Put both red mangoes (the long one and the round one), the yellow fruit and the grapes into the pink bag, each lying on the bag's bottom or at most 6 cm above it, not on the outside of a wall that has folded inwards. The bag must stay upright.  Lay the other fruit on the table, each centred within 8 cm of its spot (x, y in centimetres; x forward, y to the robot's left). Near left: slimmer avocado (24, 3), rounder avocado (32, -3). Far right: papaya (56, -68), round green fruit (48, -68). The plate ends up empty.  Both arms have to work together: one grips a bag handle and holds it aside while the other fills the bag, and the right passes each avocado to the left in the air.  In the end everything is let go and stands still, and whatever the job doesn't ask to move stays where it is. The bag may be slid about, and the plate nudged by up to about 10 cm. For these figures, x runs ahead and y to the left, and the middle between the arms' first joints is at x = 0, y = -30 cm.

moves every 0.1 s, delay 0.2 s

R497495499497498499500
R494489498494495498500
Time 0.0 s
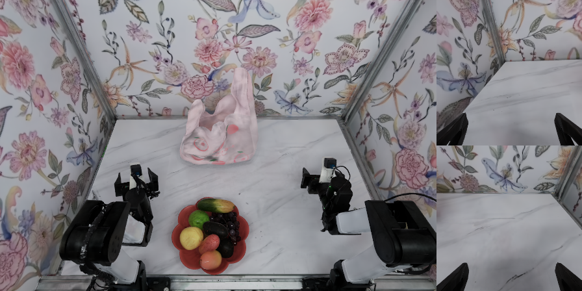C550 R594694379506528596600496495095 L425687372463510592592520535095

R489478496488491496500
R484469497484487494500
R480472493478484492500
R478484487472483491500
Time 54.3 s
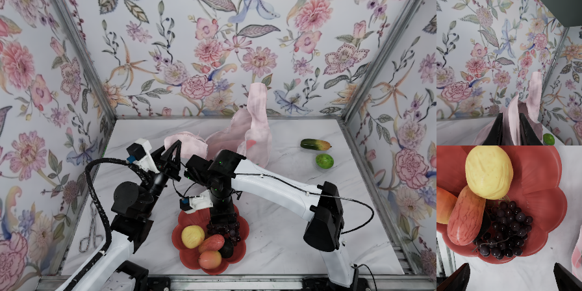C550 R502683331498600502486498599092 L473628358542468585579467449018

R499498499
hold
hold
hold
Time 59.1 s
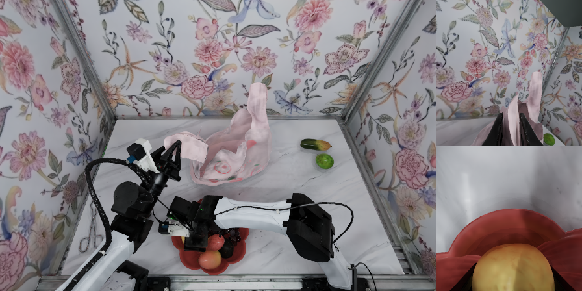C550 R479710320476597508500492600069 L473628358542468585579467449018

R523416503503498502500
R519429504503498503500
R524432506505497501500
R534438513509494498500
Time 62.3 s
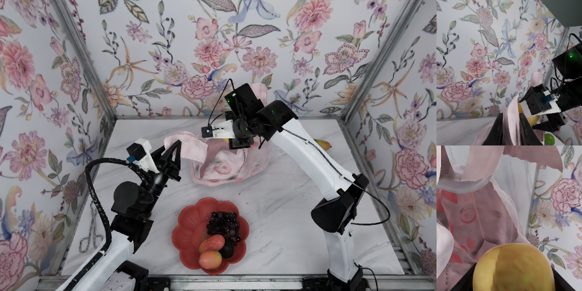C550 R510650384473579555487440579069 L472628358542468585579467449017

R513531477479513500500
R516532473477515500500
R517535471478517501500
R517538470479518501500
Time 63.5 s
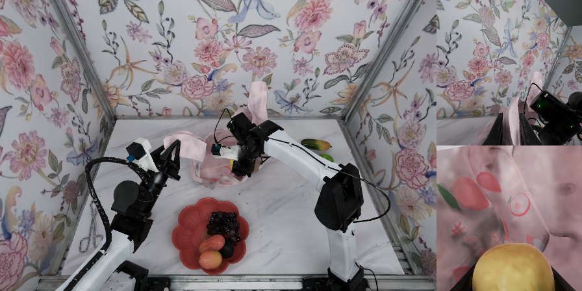C550 R519687378482595526524479595069 L472628359541469586580466450017

R489522518498502509500
R496519516499502505500
R499514514501501503500
R501514514
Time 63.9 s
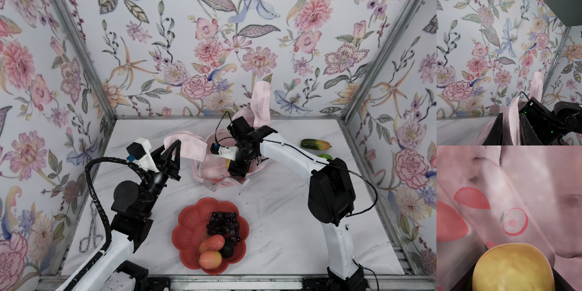C550 R516697383476594524527482595069 L472628359541469586579466449017

R502515512
R503511509
R503508508500500500500
R503507507
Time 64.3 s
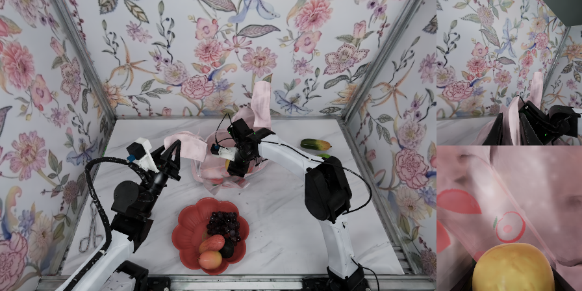C550 R516701386476594526529481594069 L472628359542469585580467449017

R504509507500499499500
R505508507
R506507507501499498500
R507508507
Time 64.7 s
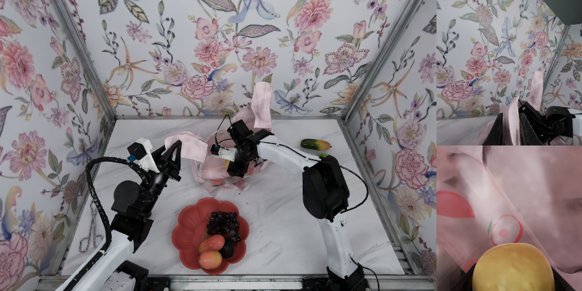C550 R516703388476594526529481594069 L473629359542469585580467449017

R507508506
R506506505
R506505503
R506504502
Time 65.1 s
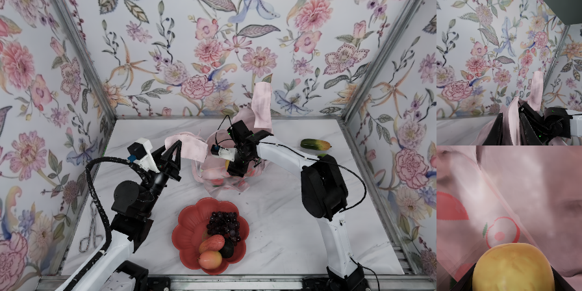C550 R516705389477593527528480594069 L473629359542469585580468449017

R506504501
R506504501
R505504501
R504503499
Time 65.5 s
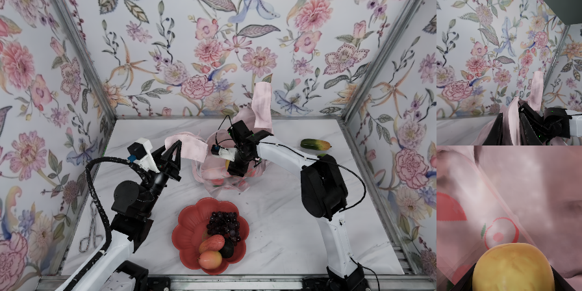C550 R517705390477593527528479594069 L473629359542469585580468449017

R502502498
R501499498
R500499498
R500499498
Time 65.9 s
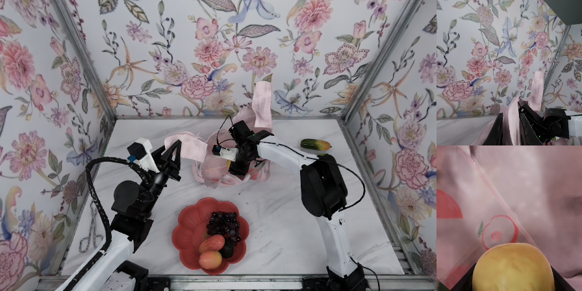C550 R518706390478594527528480594069 L472629359542469586580467449017

R500499498
hold
hold
R499498500
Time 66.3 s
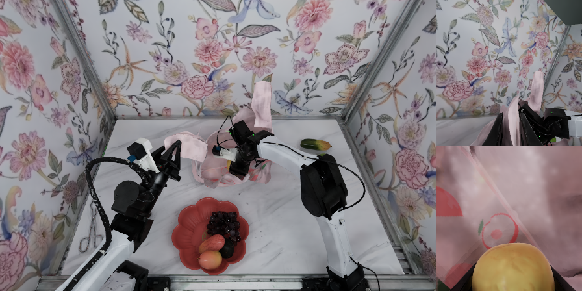C550 R518706390478594526527480594069 L472629359542469586580467449017

R499498500
R499498500
R499498500
R499498500
R499498500
R499498500
R499498500
R499498500
R499498500
R500498500
R500498500500500500518
R500498500500500500518
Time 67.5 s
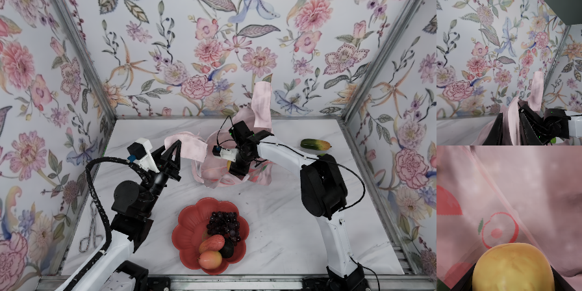C550 R518706390478594526527480594069 L472629359542469586580467449017

R499498500500500500512
L499498500
L499498500
L499498500
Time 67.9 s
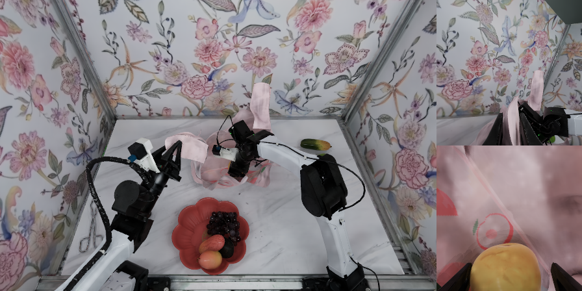C550 R518706390478594527528480594085 L473629359542470585580467449017

R500487497501499500500 L499498500
R500476495501497501500 L499498500
R500456490503495501500 L499498500
R499437487505493501500 L499498500
